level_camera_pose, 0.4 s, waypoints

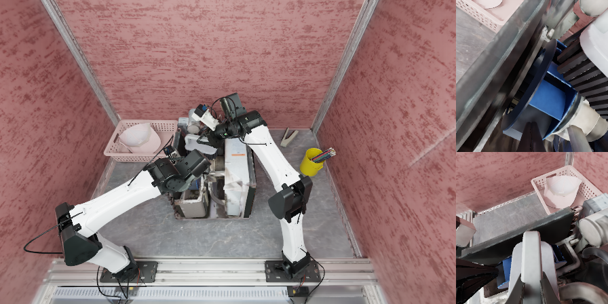R -104 564 503, -81 57 15, 30 19 93, 15. L -151 646 416, -7 74 67, 84 -32 45, 0. Camera 885, 0 79 62, 100 0 0
R474641376419557515530519593015 L462661354493574567584468545000

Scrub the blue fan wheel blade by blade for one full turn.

R475639375418555516530517594000 L463665356491576565584471546000
